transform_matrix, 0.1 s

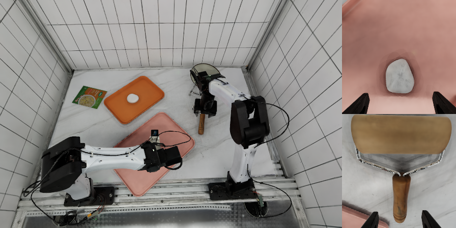R 352 -215 71, -3 -2 -100, -18 -98 2, 56. L 157 26 60, 45 2 -89, -1 -100 -2, 80. Camera -103 -25 847, 52 -3 -86, -4 -100 1
right matrix: 0.983 -0.180 -0.030 0.352 -0.181 -0.983 -0.017 -0.215 -0.026 0.022 -0.999 0.071; gripper: 0.056
left matrix: 0.890 -0.013 0.455 0.157 -0.023 -1.000 0.015 0.026 0.454 -0.024 -0.890 0.060; gripper: 0.080

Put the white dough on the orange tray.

right matrix: 0.983 -0.181 -0.011 0.357 -0.181 -0.983 -0.013 -0.216 -0.008 0.015 -1.000 0.048
left matrix: 0.887 0.015 0.461 0.164 0.011 -1.000 0.012 0.028 0.461 -0.006 -0.887 0.040; gripper: 0.075
